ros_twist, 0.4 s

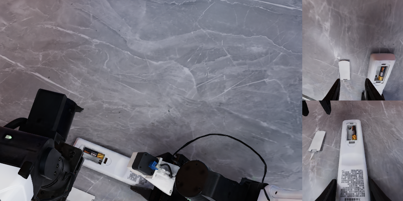R 247 -18 16, 51 63 -59, 76 -65 -4, 48. L 282 122 65, 0 -1 -100, 76 -65 1, 41. Camera 150 -3 768, 30 -10 -95, -32 -95 0

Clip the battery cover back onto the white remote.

right_twist: {linear: {x: 0.000, y: 0.000, z: 0.000}, angular: {x: 0.00, y: 0.00, z: 0.00}}
right_gripper: {position: 0.004}
left_twist: {linear: {x: 0.000, y: 0.001, z: -0.001}, angular: {x: 0.00, y: 0.00, z: 0.00}}
left_gripper: {position: 0.042}
